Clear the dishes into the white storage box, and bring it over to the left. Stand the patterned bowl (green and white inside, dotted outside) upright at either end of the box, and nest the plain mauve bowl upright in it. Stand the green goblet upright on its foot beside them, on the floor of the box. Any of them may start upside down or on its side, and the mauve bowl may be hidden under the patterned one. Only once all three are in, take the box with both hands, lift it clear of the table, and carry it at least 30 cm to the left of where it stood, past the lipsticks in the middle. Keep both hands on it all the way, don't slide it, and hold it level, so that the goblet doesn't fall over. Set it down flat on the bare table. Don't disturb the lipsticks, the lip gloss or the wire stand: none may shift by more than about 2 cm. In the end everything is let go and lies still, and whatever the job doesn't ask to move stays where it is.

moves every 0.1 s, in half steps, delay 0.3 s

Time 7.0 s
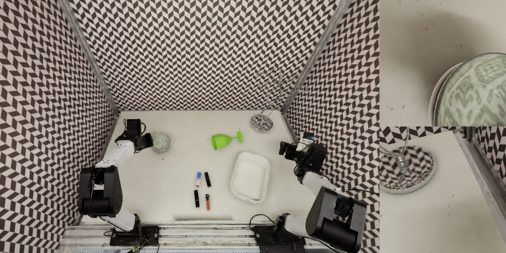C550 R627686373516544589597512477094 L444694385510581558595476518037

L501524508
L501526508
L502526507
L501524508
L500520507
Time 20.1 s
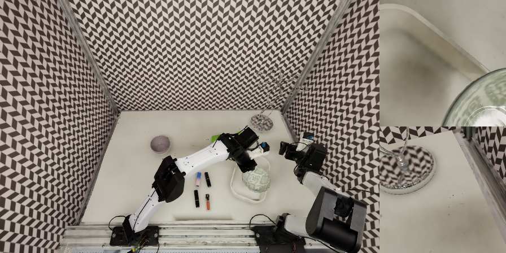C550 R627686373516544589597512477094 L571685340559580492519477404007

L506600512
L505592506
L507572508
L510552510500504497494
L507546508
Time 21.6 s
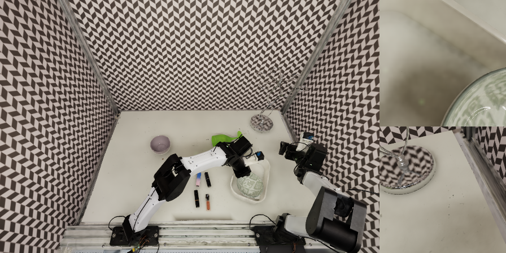C550 R627686373516544589597512477094 L570702341559580491513479403007

L497540500495502504494
L496538502495502504494
L496534502495502504494
L494524501
L498510499
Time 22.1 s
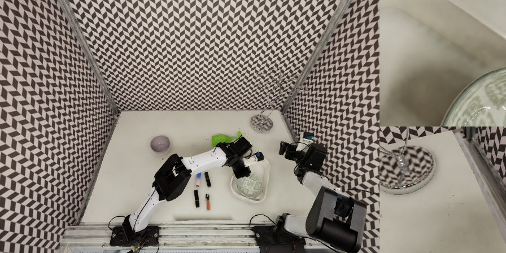C550 R627686373516544589597512477094 L570704341559580490513478403007

hold
L502496497
L502496497
L501496498
hold
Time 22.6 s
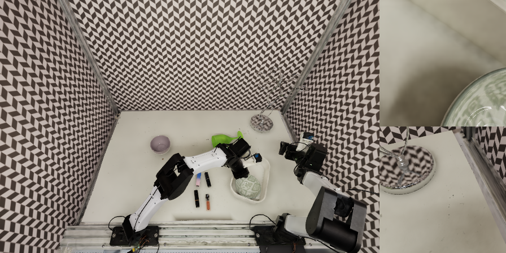C550 R627686373516544589597512477094 L569707341557581488513477404007

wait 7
L500500500
L500502500
L500508500
L501512498
L500516500
L500522500
L500526500
L498530499
L497528500
L497524500
L497520500
L498520499
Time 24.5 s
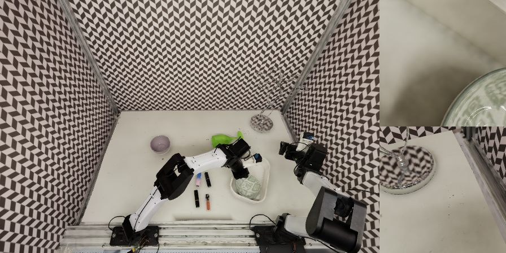C550 R627686373516544589597512477094 L569708341558580488512477404007

L498518499
L496516499
L494516501
L492516501
L493516500501498506494
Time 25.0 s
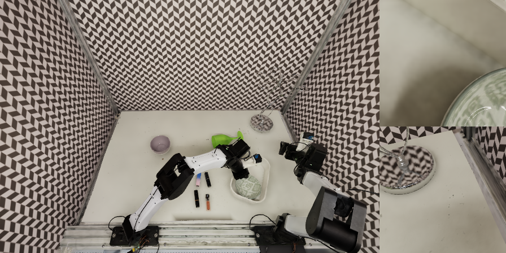C550 R627686373516544589597512477094 L570709341559580488512477403007

L493516500501498506494
L500500500500500500494
L500500500
hold
hold
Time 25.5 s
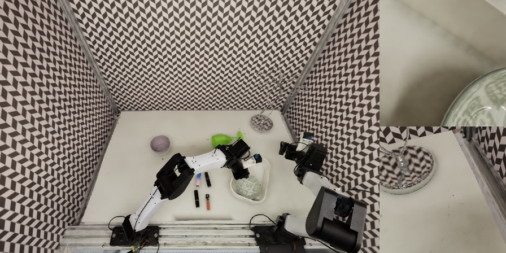C550 R627686373516544589597512477094 L570709341560579488511477403007

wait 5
L500500500500500500516
L500500500500500500516
L500500500500500500513
L496502502
L496502502
L496502502
L492486501
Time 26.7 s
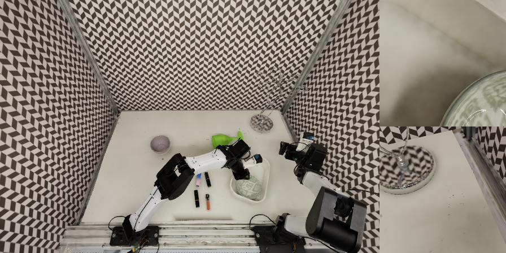C550 R627686373516544589597512477094 L571709341561579487511476403022

L486472502
L476442502
L466410505
L443394520502498501500
L430380537507498498500
L424386551510498493500
L422406551513500492500
L420434543511502496500
L443452522508504496500
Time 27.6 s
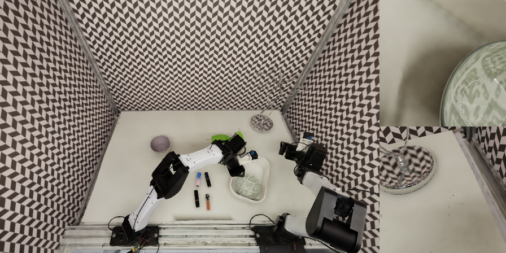C550 R627686373516544589597512477094 L561700345557581488515476404022

L446454522506504495500
L442446527509504492500
L430438533512504491500
L446436529510502490500
L446436529510504490505
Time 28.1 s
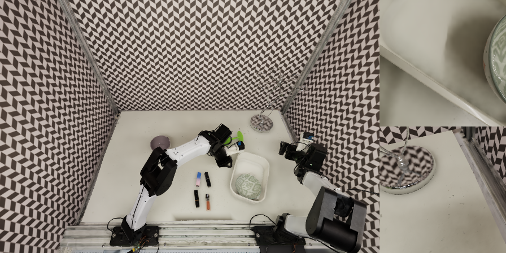C550 R627686373516544589597512477094 L547699353554584491518478404022

L444442528510504490505
L431446528509504492500
L446448522509504492500
L445444524509504492500
L443446522510506490500
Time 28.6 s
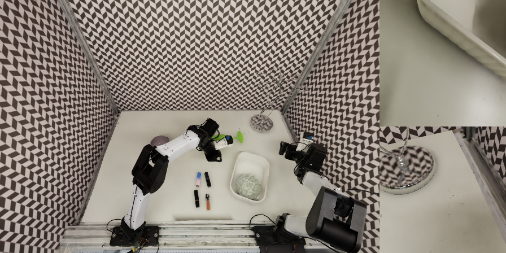C550 R627686373516544589597512477094 L534697361554584495521480404026

L431446526509506492500
L446448519509504492500
L443448522509504492500
L443448520510504493500
L433448522510504493500
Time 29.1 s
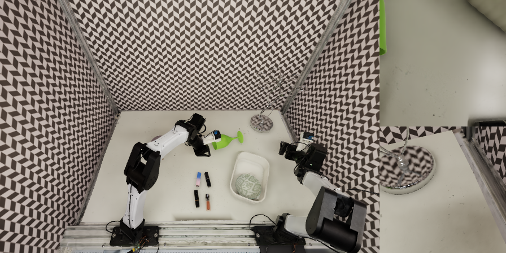C550 R627686373516544589597512477094 L520696369553585498524482405026

L445448516509504492500
L443450520509504492500
L441450518509506492500
L432450524512504491500
L448448519512504491500
